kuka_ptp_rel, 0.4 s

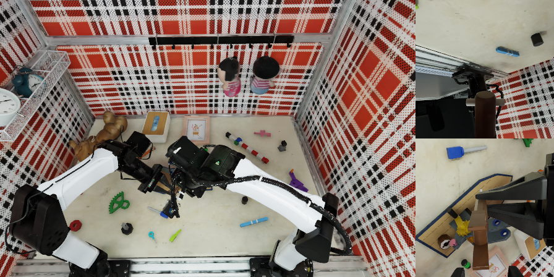R joints 61 89 95 -66 2 -93, 196 15 273, 29 42 -86, 39 76 51, 32. L joints -24 90 70 -64 49 -81, 216 68 183, -25 -72 -65, 84 -49 22, 12. Camera -133 -64 879, 64 0 -77, -1 -100 -1

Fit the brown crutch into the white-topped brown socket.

R: PTP_REL {A1 0.71, A2 0.73, A3 -0.12, A4 0.36, A5 -0.38, A6 -0.89}
R: GRIP(30.9)
L: PTP_REL {A1 -0.02, A2 -0.13, A3 -0.21, A4 0.14, A5 -0.01, A6 -0.01}
L: GRIP(0.0)
